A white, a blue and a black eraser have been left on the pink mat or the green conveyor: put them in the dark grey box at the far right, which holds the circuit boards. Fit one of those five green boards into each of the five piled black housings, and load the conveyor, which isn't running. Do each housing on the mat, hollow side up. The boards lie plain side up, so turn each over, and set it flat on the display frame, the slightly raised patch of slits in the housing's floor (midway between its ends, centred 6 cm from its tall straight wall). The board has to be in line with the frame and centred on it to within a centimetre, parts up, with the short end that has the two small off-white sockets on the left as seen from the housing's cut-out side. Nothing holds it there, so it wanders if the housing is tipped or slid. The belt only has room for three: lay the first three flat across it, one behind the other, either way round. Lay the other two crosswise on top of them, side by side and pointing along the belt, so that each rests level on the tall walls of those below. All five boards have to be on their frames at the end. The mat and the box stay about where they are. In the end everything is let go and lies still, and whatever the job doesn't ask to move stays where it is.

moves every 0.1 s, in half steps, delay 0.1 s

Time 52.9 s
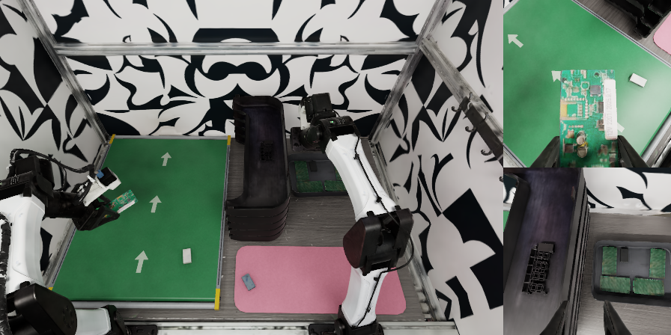C553 R537664399488580559599507510031 L409672345543582537564501423046

R465456446498506502500 L500500500500500500504
R463458446500506502515
R454454446500506502515 L500500500500500500490
R439448439503504504509
R453450450504504503500
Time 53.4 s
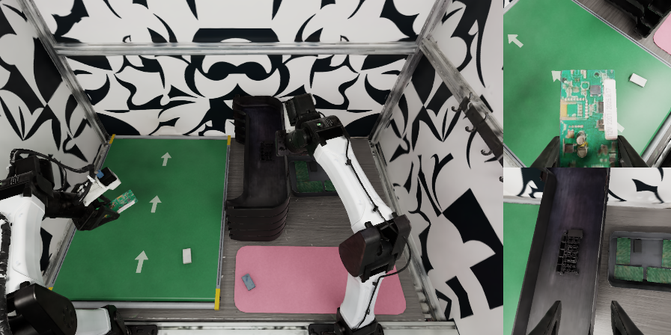C553 R525659391486581557599508512045 L409672345543582537564501423046

R457462449503504504500 L500500500500500500504
R457466449500506502500
R446464445503504504500 L500500500500500500490
R453464452
R455478451
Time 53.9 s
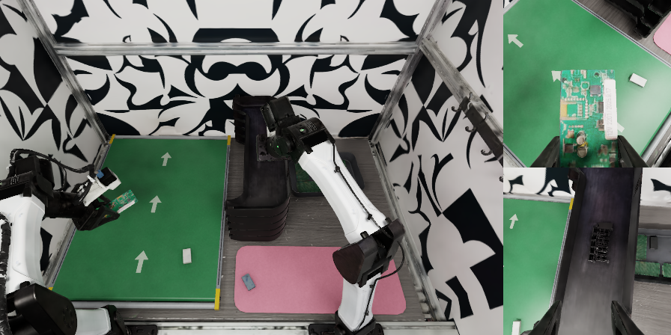C553 R511655383483580558598510515046 L409672345543582537564501423046

R455482451500506500500 L500500500500500500504
R445480447502506500500
R456482457 L500500500500500500490
R456500459498506500500
R457514461496508497500
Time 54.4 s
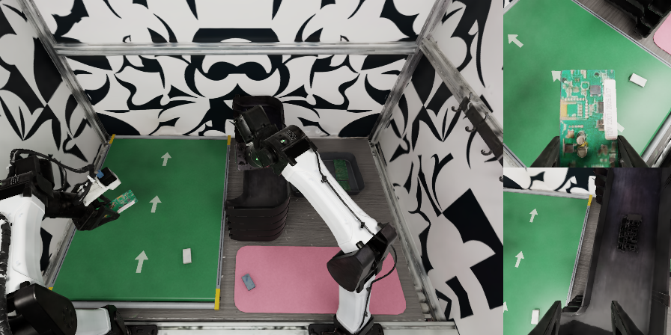C553 R499652374480579558598512518046 L409672345543582537564501423046

R444520457496506497500 L500500500500500500504
R453518464497504496500
R455524462497506494500 L500500500500500500490
R457526463497508494500
R448534458497508492500
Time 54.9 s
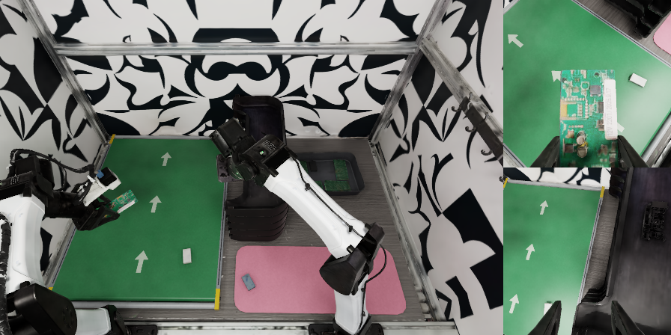C553 R488655366479580557597512519046 L409672345543582537564501423046

R457530465497506494500 L500500500500500500504
R461532465497506494500
R463532467497508494500 L500500500500500500490
R454542460497508492500
R459542465497506492500
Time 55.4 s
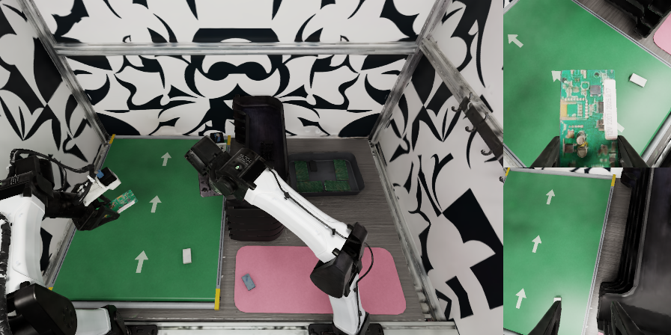C553 R477660359480581555598511519046 L409672345543582537564501423046

R463546467497506492500 L500500500500500500504
R467546468497506494500
R461554465497508492500 L500500500500500500490
R467552468497506492500
R466564470495506491500
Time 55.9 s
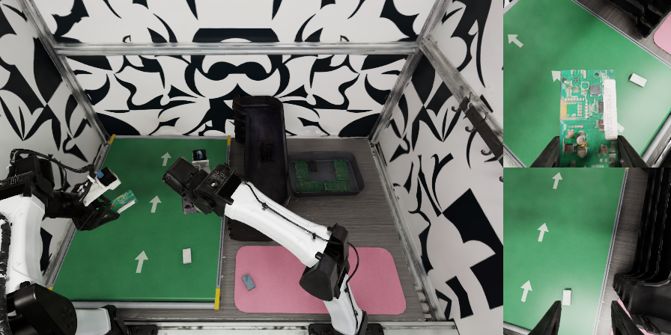C553 R467669351481583552597509520046 L409672345543582537564501423046

R470566472497506490500 L500500500500500500504
R467574468495508491500
R474564471497506490500 L500500500500500500490
R476570471495506491500
R480574470495508491500
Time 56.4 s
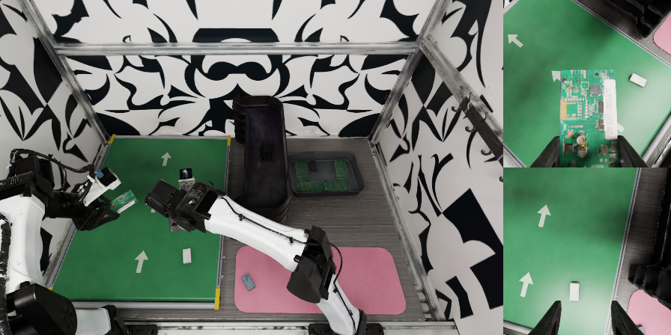C553 R460680345484586548598507520046 L409672345543582537564501423046

R475584467495508491500 L500500500500500500504
R482572472495506491500
R484578472495506491500 L500500500500500500490
R486576474495506491500
R486578472495506491500
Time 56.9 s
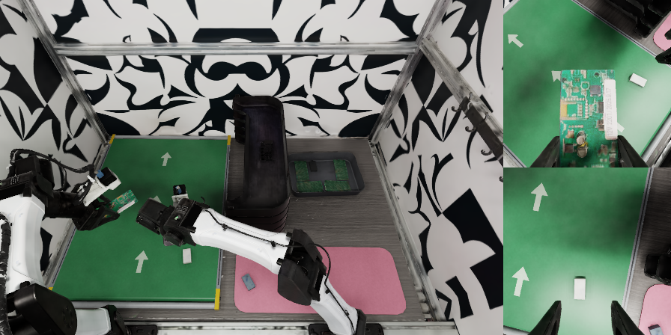C553 R455692340487588545598505518046 L409672345543582537564501423046

R488572471495504491500 L500500500500500500504
R495566474495504491500
R499556480495506493500 L500500500500500500490
R500550482497504492500
R502548482497504492500
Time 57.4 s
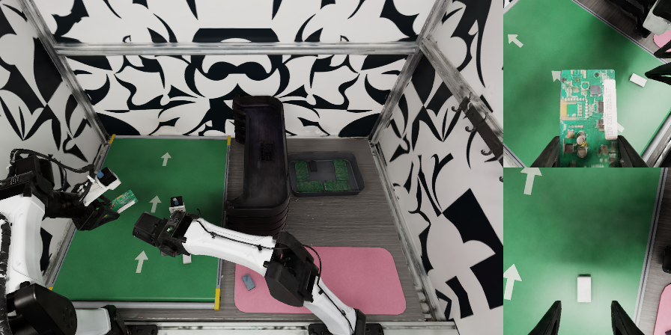C553 R452701337490590543599503517046 L409672345543582537564501423046

R504546481495502493500 L500500500500500500504
R504542483495502493500
R506536485497502492500 L500500500500500500490
R506538485497502492500
R508540485497502492500
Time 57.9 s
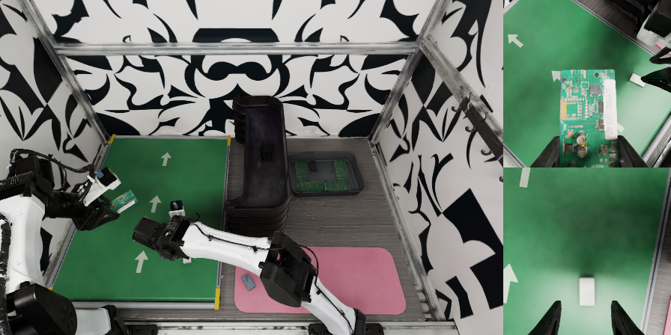C553 R451705336490590542599504516046 L409672345543582537564501423046

R508540485497502492500 L500500500500500500504
R508534485497502492500
R508530485497502492500 L500500500500500500490
R508526485497502492500
R510524485497502490500
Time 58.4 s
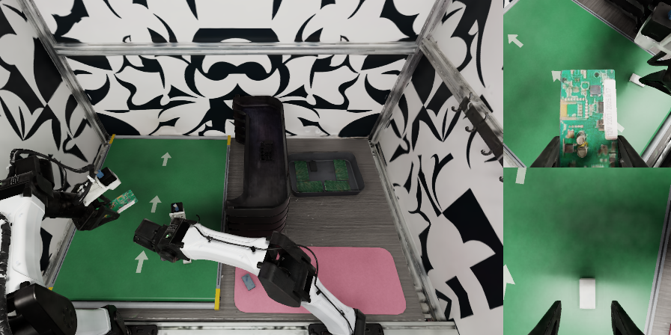C553 R451708336490590542599504516046 L409672345543582537564501423046

R512526484497502490500 L500500500500500500504
R512524486497500490500
R513520488497500490500 L500500500500500500490
R511512492497500492500
R510508497
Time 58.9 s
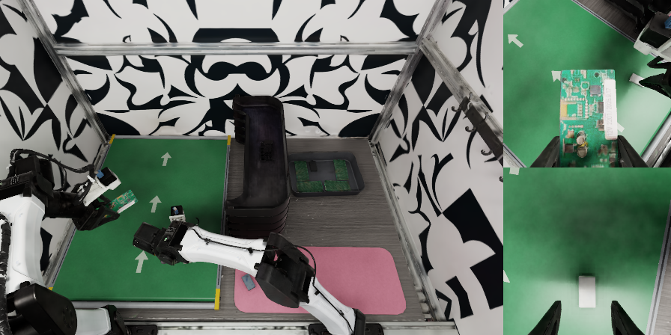C553 R451710334492591541599502516046 L409672345543582537564501423046

R506502499 L500500500500500500504
hold
L500500500500500500490
hold
R498502500
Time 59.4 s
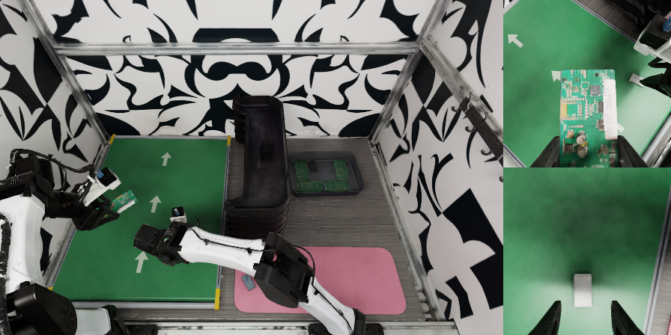C553 R452711334494591541599500516046 L409672345543582537564501423046

R498508498 L500500500500500500504
R496522497
R494534497 L500500500500500500490
R487538496
R486538498 L500500500500500500504
